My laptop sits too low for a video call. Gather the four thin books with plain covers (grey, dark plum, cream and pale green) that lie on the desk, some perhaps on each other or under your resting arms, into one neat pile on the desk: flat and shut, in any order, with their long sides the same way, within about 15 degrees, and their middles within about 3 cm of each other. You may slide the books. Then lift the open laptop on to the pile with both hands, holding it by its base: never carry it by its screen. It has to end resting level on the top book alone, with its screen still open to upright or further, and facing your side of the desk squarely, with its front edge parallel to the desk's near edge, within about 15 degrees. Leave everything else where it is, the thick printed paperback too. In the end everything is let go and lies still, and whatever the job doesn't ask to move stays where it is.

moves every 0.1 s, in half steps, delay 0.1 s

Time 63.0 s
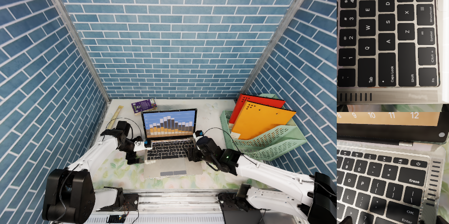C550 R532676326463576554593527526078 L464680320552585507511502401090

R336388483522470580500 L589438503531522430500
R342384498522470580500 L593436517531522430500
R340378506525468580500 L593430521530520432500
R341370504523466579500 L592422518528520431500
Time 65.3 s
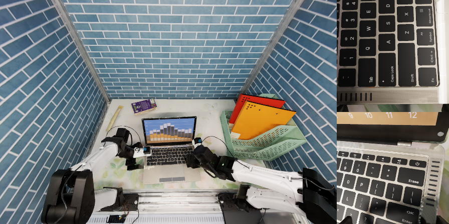C550 R531685321464577553593528522078 L464689316554584507510502401090

R342382489512458575500 L591428504514514437500
R342382489512458575500 L591428504514514437500
R342382489512458575500 L591428504514514437500
R342382489512458575500 L591428504514514437500
R343382487512458575500 L591428504514514437500
R394430497507476549500 L566450500510512453500
R445478504503494524500 L541470495506508472500
R483494507501502510500 L522478489502506480500
R523510508501508494500 L502486483499504490500
R534508505499506493500 L491478488500504488500
R544508499497504494500 L484472491502504488500
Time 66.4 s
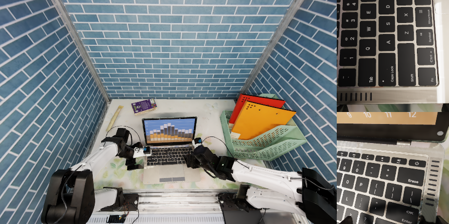C550 R532686321464577553593529521078 L464688316555583507510502400090

R533488502497500496500 L481464497505504491500
R518472505499498497500 L487460495506506494500
R505468503 L494456490504506497500
R498466504501496498500 L496454486
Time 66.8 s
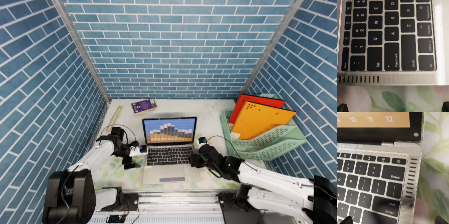C550 R537684321465577554594529520078 L460685317556582508510503401090

R504456497 L484448475500502500500
R510452490 L470444463
R521454482 L467458457497502501500
R526462478501498498500 L470474454496504503500
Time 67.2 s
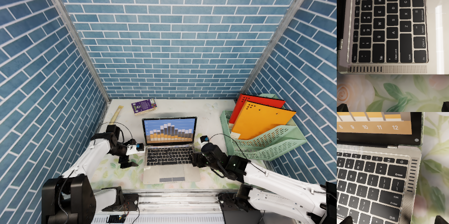C550 R538677320463576554593531522078 L457678317556582510512504401090

R527480480 L484488459495506502500
R519488485 L489494469496506503500
R511500492497498494500 L496494477499506502500
R504502497497498494500 L498494483
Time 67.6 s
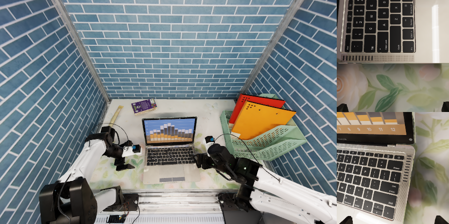C550 R541673317461575554592532522078 L454677313556583508511502401090

L497492485
R498498504 L497494485
R497496505 L497494485
R497496505 L500494488
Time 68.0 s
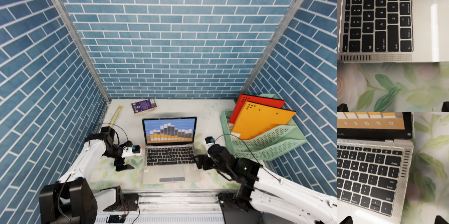C550 R542674316462576553592531522078 L454677312556583507510502401090

R495496504 L500496491
R497494505 L500500496
R498496504
R500496504
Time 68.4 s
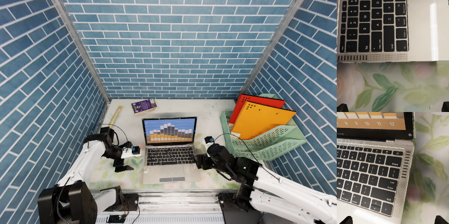C550 R541673316462576552593530523078 L453676311555583507509502400090

hold
hold
hold
hold
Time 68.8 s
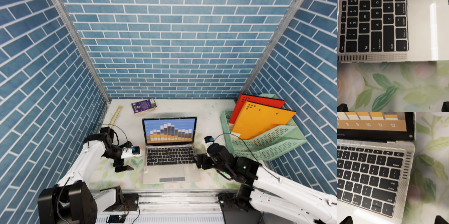C550 R541673317462576552593530523078 L453676311555583507509502400090

hold
hold
hold
hold
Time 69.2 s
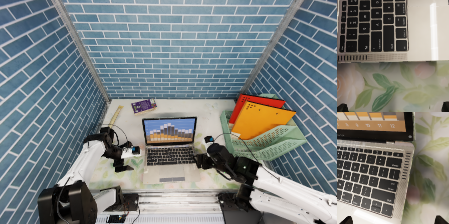C550 R541673317463576553593530523078 L453676311555583507509502400090

hold
hold
hold
hold
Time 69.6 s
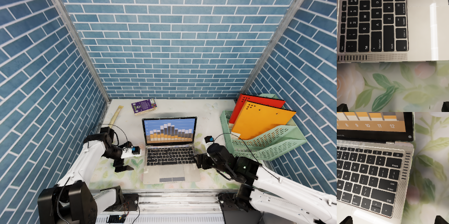C550 R541673317463576553593530523078 L453676311555583507509502400090

hold
hold
hold
hold
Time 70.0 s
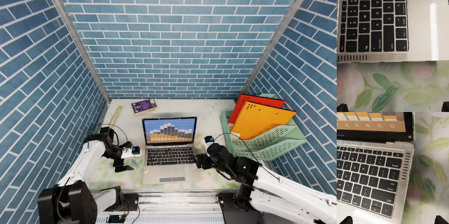C550 R541673317463576553593530523078 L453676311555583507509502400090

done
